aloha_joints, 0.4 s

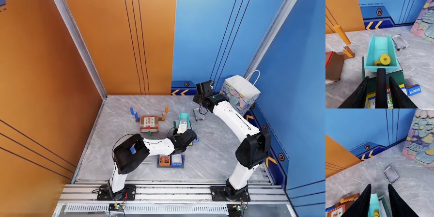R joints 23 104 98 -39 23 39, 482 -180 263, 76 -12 -64, -34 -91 -23, 35. L joints -60 113 69 2 -41 -30, 341 -64 112, 86 -15 -49, -18 -98 -1, 43. Camera -124 54 879, 64 1 -76, 1 -100 0
[-1.050, 1.970, 1.209, 0.042, -0.716, -0.522, 0.46, 0.393, 1.810, 1.707, -0.679, 0.406, 0.677, 0.39]

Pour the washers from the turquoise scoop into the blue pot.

[-1.044, 1.972, 1.210, 0.067, -0.700, -0.499, 0.42, 0.392, 1.810, 1.708, -0.679, 0.406, 0.677, 0.39]
